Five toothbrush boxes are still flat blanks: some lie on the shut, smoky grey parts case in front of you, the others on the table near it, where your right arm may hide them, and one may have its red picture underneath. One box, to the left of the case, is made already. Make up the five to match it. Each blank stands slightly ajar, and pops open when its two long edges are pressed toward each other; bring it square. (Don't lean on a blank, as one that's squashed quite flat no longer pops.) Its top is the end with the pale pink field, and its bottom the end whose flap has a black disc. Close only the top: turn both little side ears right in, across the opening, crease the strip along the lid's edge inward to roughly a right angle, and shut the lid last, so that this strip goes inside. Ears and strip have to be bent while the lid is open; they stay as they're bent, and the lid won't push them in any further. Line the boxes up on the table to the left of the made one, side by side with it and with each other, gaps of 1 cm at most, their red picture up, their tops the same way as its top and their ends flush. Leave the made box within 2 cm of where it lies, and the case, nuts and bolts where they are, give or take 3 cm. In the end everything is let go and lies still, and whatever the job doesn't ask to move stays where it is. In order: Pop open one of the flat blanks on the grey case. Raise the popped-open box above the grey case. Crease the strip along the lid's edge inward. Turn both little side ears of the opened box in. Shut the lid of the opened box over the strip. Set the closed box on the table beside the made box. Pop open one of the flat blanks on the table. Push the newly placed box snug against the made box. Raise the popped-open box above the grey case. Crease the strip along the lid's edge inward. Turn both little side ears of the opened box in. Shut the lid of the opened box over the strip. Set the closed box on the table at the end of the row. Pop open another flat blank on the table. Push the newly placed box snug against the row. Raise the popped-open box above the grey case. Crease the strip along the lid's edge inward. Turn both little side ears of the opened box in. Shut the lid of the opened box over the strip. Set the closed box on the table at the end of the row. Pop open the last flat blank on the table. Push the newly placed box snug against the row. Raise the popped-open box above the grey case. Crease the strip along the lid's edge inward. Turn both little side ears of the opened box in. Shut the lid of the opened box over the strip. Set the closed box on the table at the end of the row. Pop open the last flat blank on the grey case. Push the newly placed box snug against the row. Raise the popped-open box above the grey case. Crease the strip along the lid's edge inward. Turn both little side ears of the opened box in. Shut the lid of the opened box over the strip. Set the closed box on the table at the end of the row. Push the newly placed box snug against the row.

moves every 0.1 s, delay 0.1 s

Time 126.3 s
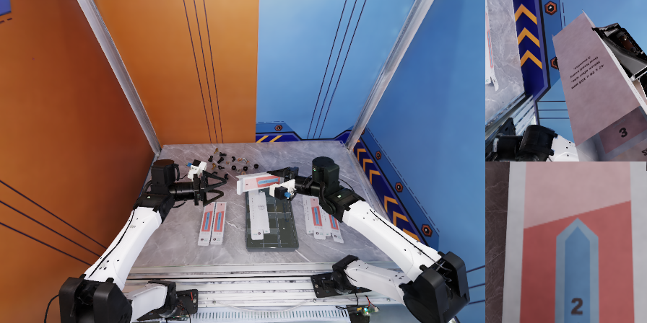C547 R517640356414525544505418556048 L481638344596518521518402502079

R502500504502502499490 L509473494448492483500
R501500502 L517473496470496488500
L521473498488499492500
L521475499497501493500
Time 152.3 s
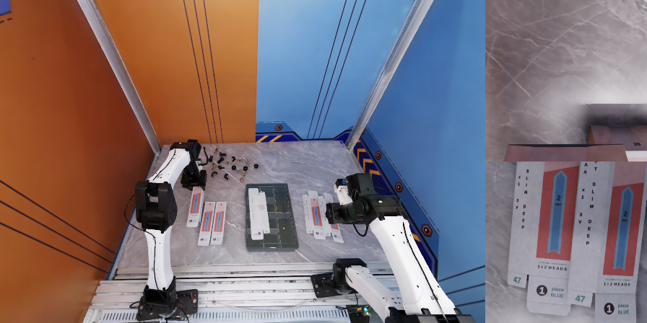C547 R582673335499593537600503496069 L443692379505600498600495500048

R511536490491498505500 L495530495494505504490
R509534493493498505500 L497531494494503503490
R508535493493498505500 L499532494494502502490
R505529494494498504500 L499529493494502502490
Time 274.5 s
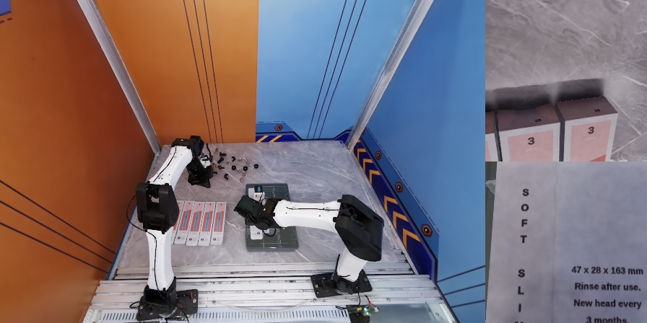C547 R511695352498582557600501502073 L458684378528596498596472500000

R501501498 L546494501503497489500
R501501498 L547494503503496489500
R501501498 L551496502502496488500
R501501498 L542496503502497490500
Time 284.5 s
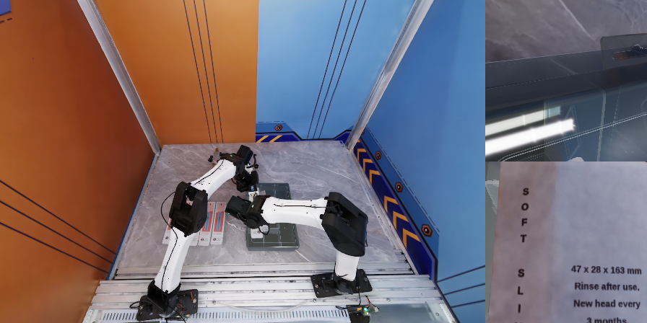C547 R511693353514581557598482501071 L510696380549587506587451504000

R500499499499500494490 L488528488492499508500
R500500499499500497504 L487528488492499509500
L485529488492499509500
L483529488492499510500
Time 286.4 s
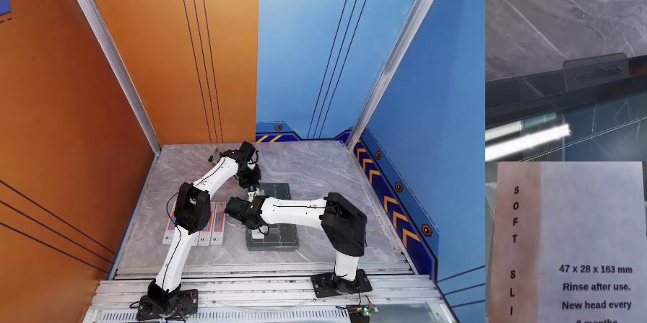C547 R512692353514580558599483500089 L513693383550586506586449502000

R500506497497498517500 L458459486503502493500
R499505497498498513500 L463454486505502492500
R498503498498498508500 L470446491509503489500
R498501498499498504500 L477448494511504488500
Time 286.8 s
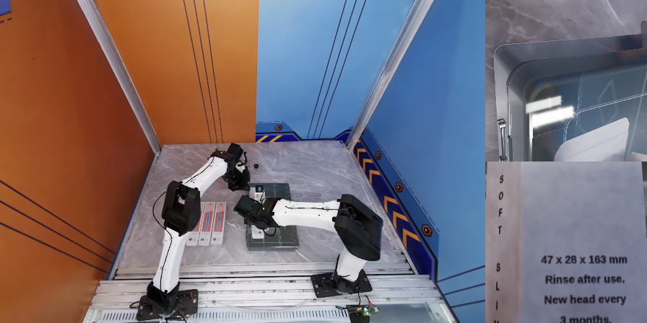C547 R513694352502582557600498500089 L501691379551586503586449506000

R499501498499498502500 L478456490509505489500
L479461491508504490500
L483462494508504491500
L487463494507503492500
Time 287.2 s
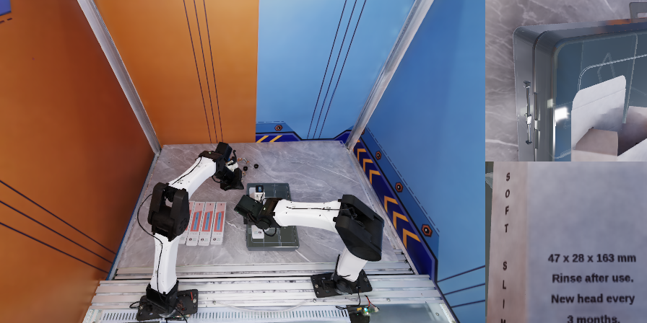C547 R512695352499583556600501500089 L494687377557582506582443502000

L490464494507503493500
L490465494507503493500
L490466494507503494500
L489466494506502494500
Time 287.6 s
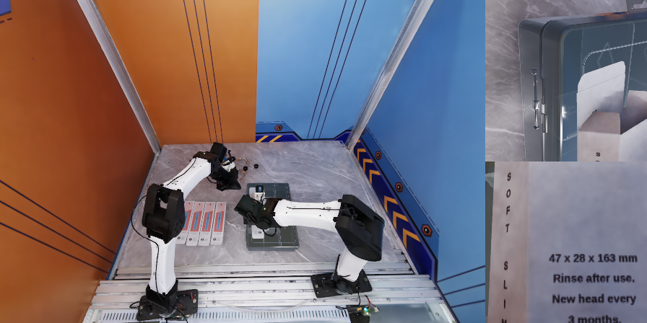C547 R512695352499583556600501500089 L491685376559580506580441500000

L489466494506502494500
L491467494506502494500
R502500499 L494469495506502495500
L496470496506502495500
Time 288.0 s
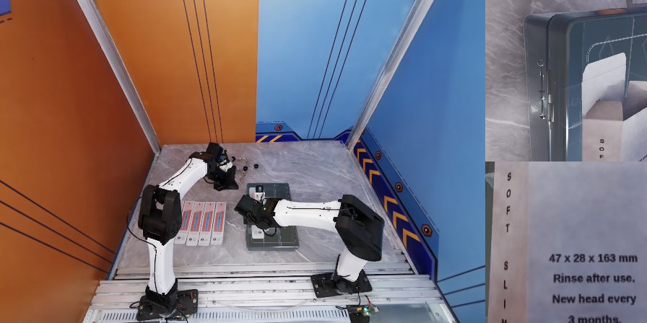C547 R512695352499583556600501500089 L489684376561579507579439499000

R502500499 L497471497505502496500
R502500499 L497471497505501496500
R502500499 L497471497505501496500
R502500499 L497473497504501496500
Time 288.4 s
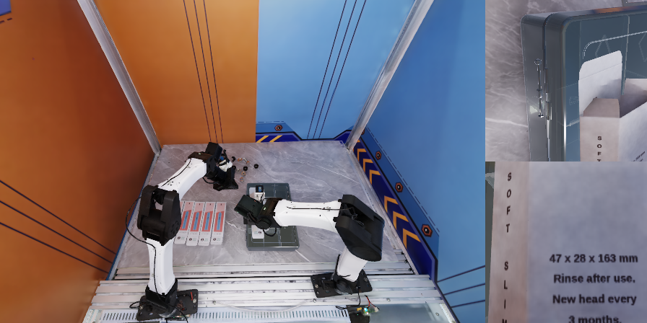C547 R512695352499583556600501500089 L489682376562578507579438498000

R502500499 L498481497503501498500
R502500499 L499492497
R502500499
R502500499
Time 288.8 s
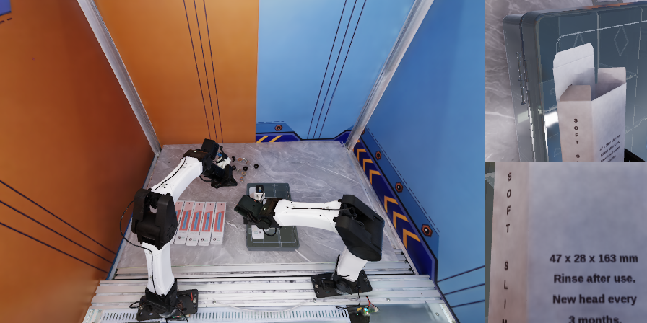C547 R512695352499583556600501500089 L488676375564576510577436495000

R502500499
R502500499 L501500502
R502500499 L501500502
R502500499 L501500502
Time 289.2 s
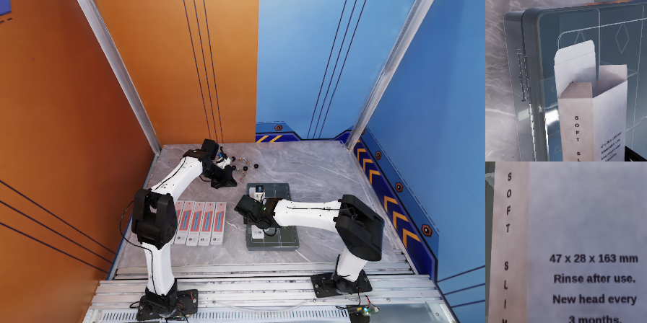C547 R512695352499583556600501500089 L488676375564576509577436495000

R502500499
R502500499 L501502501
R502500499 L501502501
R502500499 L500502501
R502500499 L500502500
R502500499 L500503500
R502500499 L500503500
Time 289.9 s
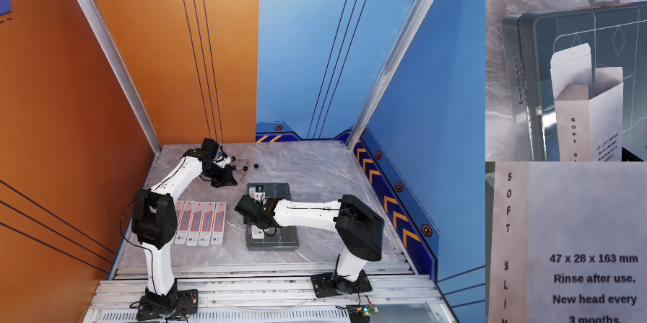C547 R512695352499583556600501500089 L488675375564576510577436495000

R502500499 L500503500
R502500499 L500503500
R502500499 L500503500
R502500499 L500503500
R499499498500499500460 L492499496501501495540
R497498497500499500460 L483495491504502490540
R495496494500499500478 L473489484507504483534
R495495494 L466475481512505478509
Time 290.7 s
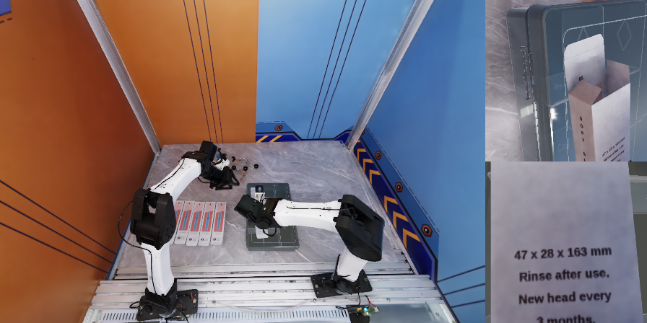C547 R511695352499583556600501501051 L485678373567574508575433496041

R494493493 L467462482517506474505
R493491494 L471459481519508473500
R494491498 L473462479519510472500
R495492501502502502500 L474466477517510473500
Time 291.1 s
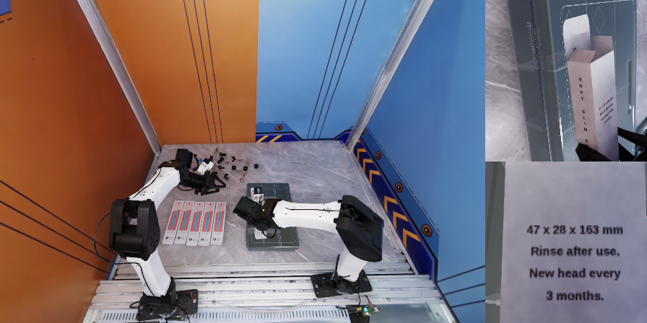C547 R511694349499584554600499503050 L472673368581557514559420489047

R495492503503502503500 L484473480514509479500
R495493504503502503500 L487474478512508481500
R495494505503502503500 L489475478511507482500
R494494505503502503500 L487476478509506482500
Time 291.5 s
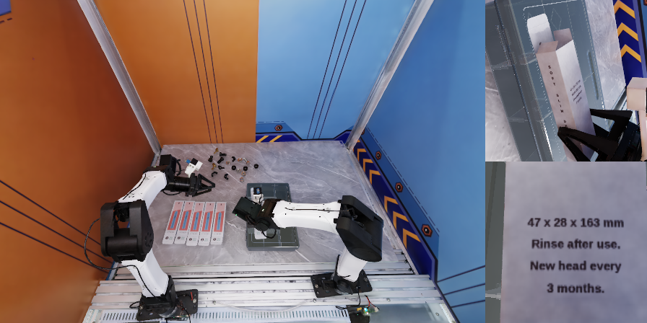C547 R511694349499585553600499503050 L465667366591540515542412476047

R494495505503502503500 L486480480507505484500
R494496506503502503500 L490483482506504486500
R495496506503502503500 L493486486505504488500
R495497506503502502500 L494486488505503489500
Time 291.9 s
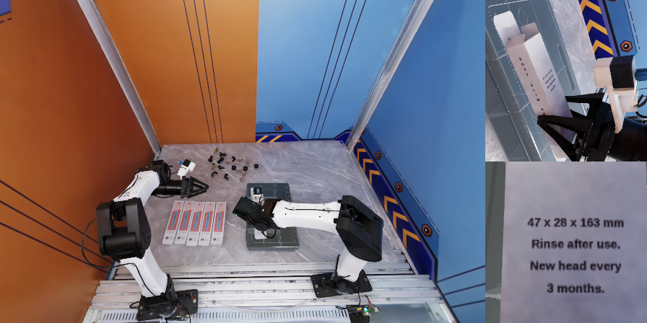C547 R511694349499585553600499503050 L460664362595528513531411468047

R495498505503502502500 L494486491505502490500
R495498505503502502500 L494487491504501490500
R496499506503502502500 L493487491504501490500
R496499506503502502500 L494487493503500491500
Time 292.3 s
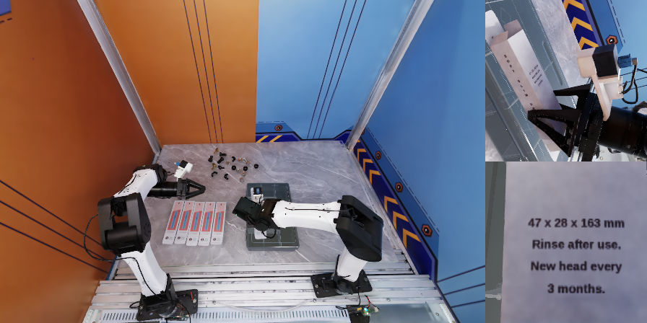C547 R511694349499585553600499503050 L458662360597522511524411462047

R496499506503502502500 L496488495501499493500
R496499505503502502500 L499489495500498494500
R496499505503502502500 L500489497499498495500
R496499505503502502500 L499490498498498496500
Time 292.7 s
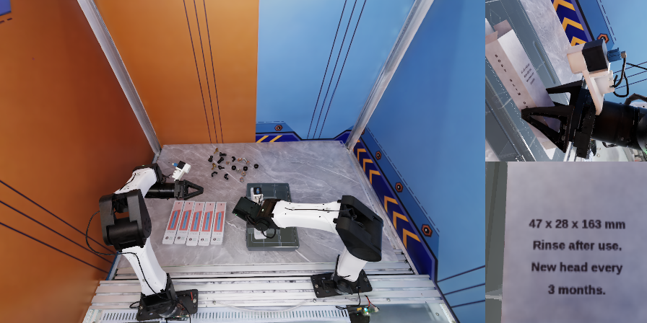C547 R510694349499584554600499503050 L457662359598518510521411459047

R496499505503502502500 L499491498498498496500
R497499505503502502500 L499493499498498496500
R497499505503502502500 L499495500499498497500
R497499505503502502500 L500497500
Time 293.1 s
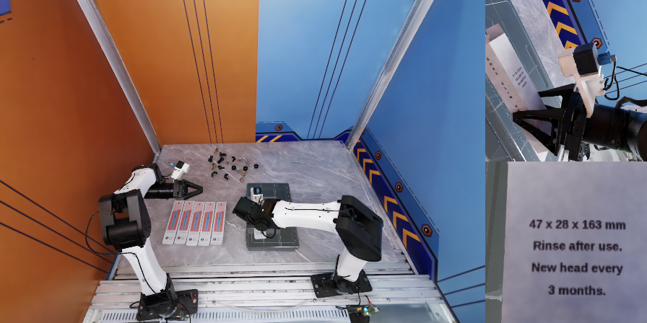C547 R510694349499584554600499503050 L457660358598515512519410460047

R497499504502502501500
R499499503
R500499502
hold
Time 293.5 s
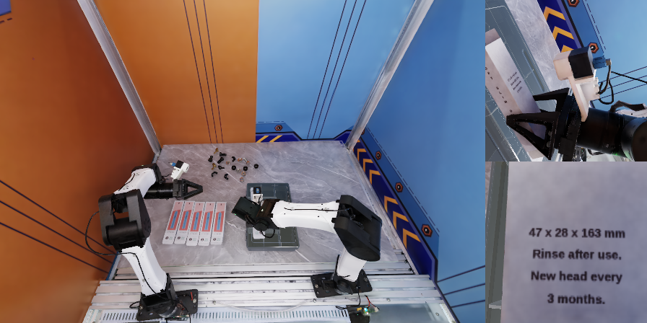C547 R510695350498583555600501502050 L457659359598514512518410460047

hold
R500499501501500500486
R500499501501500500486
R501499501501500500488 L500501499499500501500
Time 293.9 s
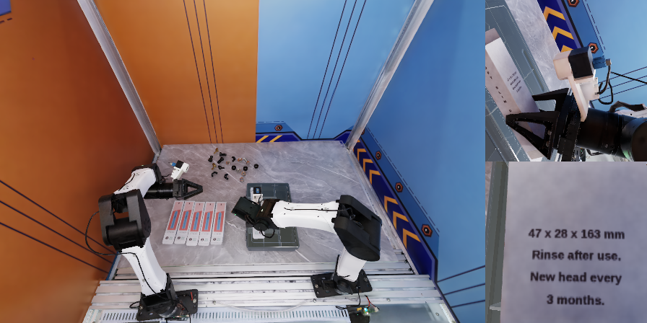C547 R509695350498583555600501501048 L457659359598514512518410460047

R501499501501500500488 L501501500
R501489501501499500488 L502501500498501500500
R501480501502497499490 L503500499
R500465502503493499490 L504500499
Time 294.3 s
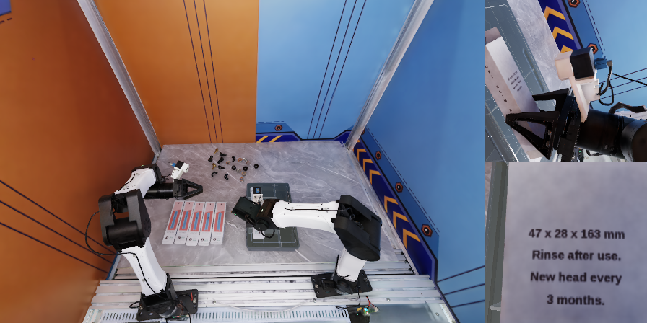C547 R509695350498583555600501502048 L457659359598514513518409462047

R499450503505488500490 L505500500
R498451504506489502490 L505500500
R494446506509484505490 L506500500499500500500
R493448508510480506490 L507500500
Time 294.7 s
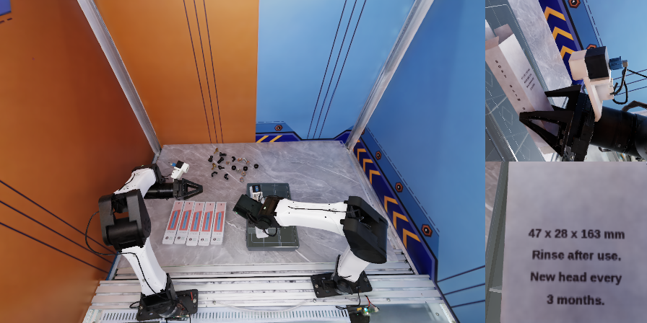C547 R511689349498583555599496510048 L457660359598514513518409464047

R493453510511476505490 L508499500
R493459511512474506490 L508498501
R492465511513472505490 L508498501
R489467511514471506490 L508498501
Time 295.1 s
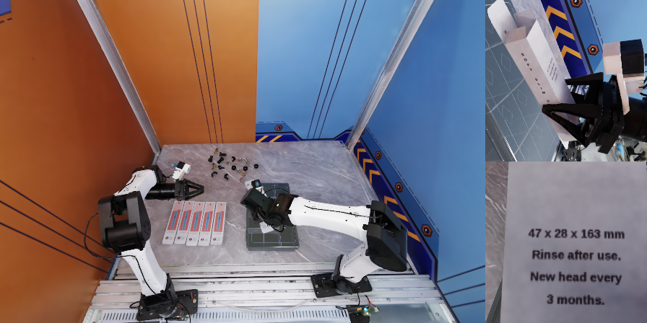C547 R512681351486580558595495530048 L458661359598515513519408465047

R487464511515470507490 L508497501
R485460511515470508490 L508497502
R484458511516469508490 L508497501
R484458511516469509490 L508497501
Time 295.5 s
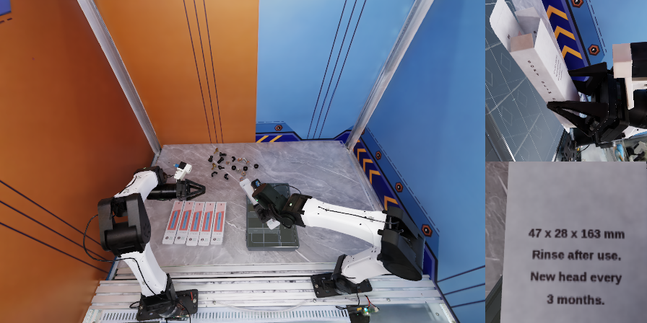C547 R513679353472577557585491553048 L459661359598515513519408466047

R485459509516468508490 L508497502
R485459508517468508490 L508497502503501500500
R485457507517468509490 L509497502503501499500
R485457506517468509490 L509497502503501499500
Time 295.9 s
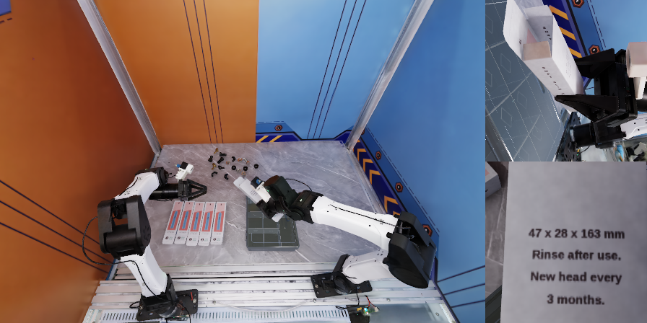C547 R513676356458573553569488572048 L461661359598516513519408466047

R486456505518467509490 L508497502503501499500
R486455504518467509490 L508496502503501499500
R486454503519466509490 L508496502503501499500
R485452503519466510490 L508496502503501499500
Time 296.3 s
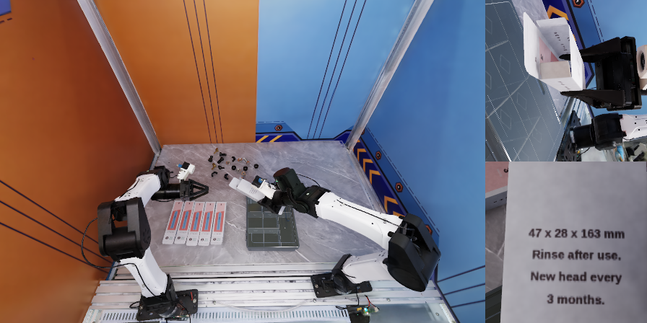C547 R513673358444570544548484586048 L462662359598516513519408466047

R484449504520466510490 L508496502503501500500
R485451504519468509490 L508496502504501500500
R487459501516474508490 L507496502504501499500
R489463499514476507490 L506496502504501500500
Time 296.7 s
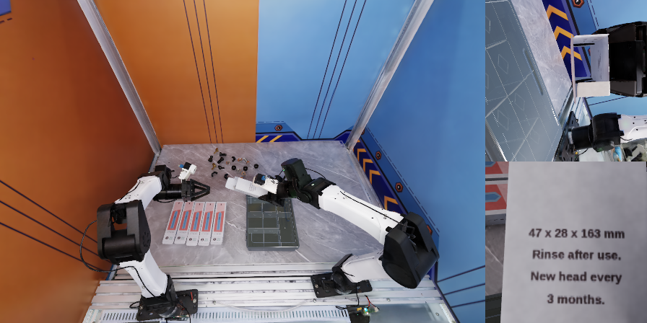C547 R512667360431564535525477594048 L463662359598516513519407467047

R490465498513477507490 L506496502504501500500
R491463501513478507490 L507496502503501500500
R493464500514478507490 L507496501504502500500
R493465499513478506490 L507496502504502500500
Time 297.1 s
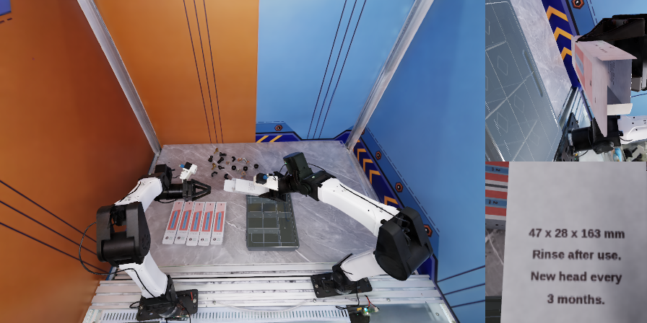C547 R511665361425561525509472596048 L464662359598515513519407468047

R494468498511483506490 L506497501504501500500
R494471497509488506490 L505497502504501500500
R495474495508492506490 L504497501504501500500
R495474497507494507490 L504496502504502500500
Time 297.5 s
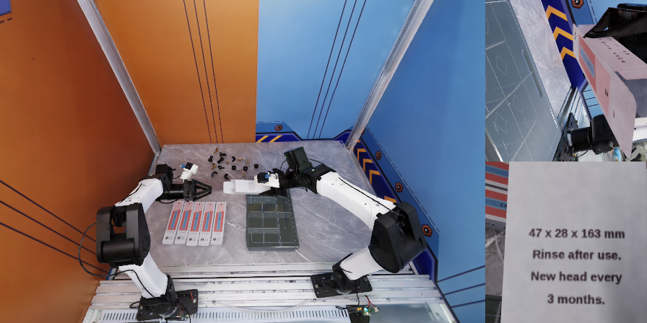C547 R511663362422560518497468595048 L465662359598515513519407468047

R495474499507495507490 L504496501504502500500
R495474499507496507490 L503496501504501500500
R496475500507497506490 L501496502503501500500
R497479501506498505490 L500496502
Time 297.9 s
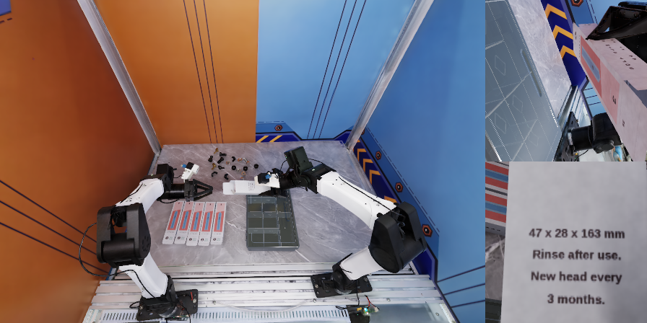C547 R510661361421559516494467594048 L466662359598515512519408466047

R498483501505499504490 L500496501
R499490501503500502490
R500497501
hold
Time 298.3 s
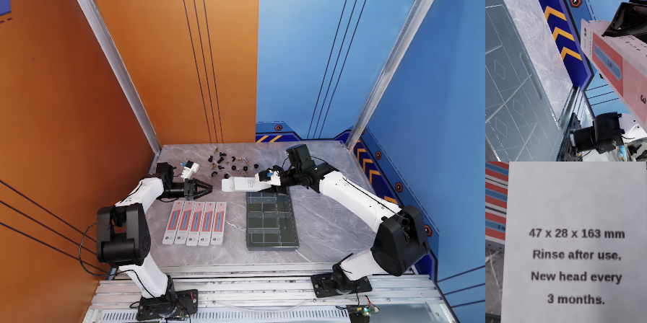C547 R509656361418554517494462592048 L466661360598515512519409464047

hold
hold
hold
hold
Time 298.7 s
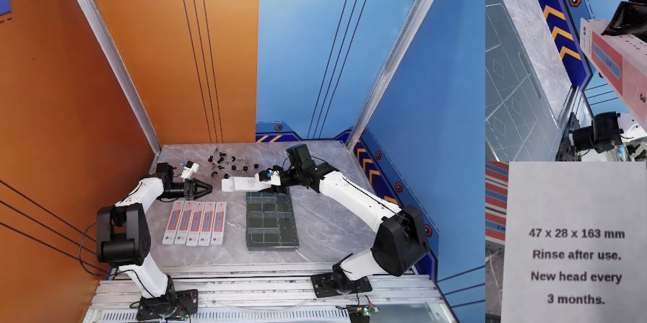C547 R509656361418554517494462592048 L466661359598515512518408464047

hold
hold
hold
R501502501
R501502501
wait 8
L504490496500498503500
L507480492500497505500
L510471487501496508500
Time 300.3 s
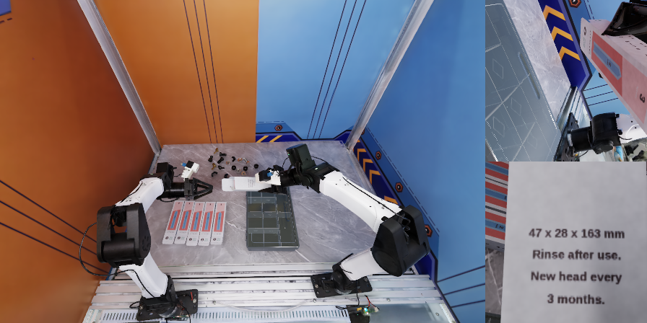C547 R510656361418555518495462592048 L466660359598515512518408466047

L510466484501495510500
L509470485499493511500
L508474487497492512500
L510481492497492511500
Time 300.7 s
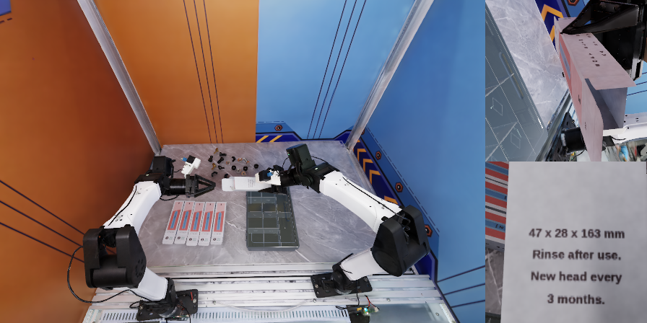C547 R510656361418555518495462592048 L471649354597521514525410463047

L511484496498492511500
L510494501499493508500
L507501506500494506500
L504504509502494504500
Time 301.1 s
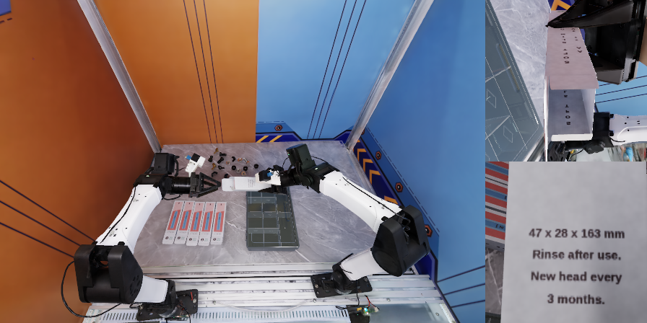C547 R510656361418555518495462592048 L475645351595529515532411467047

L502504508502495504500
L502506506502495503500
L502507506502496503500
L503508506502496503500
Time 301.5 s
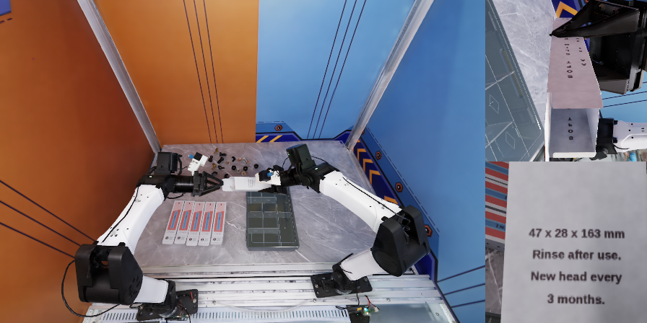C547 R510656361418555518495462592048 L477645353594530517534411468047

L504508506503496503500
L502507505503496502500
L499506505502496502500
L497503505502496502500
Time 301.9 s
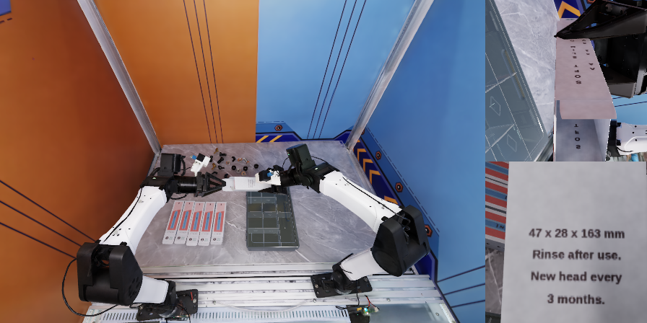C547 R510656361418555518495462592048 L479647353594530517534412468047

L497501504503496502500
L497502504503497503500
L497502503503497503500
L497502502502497502500
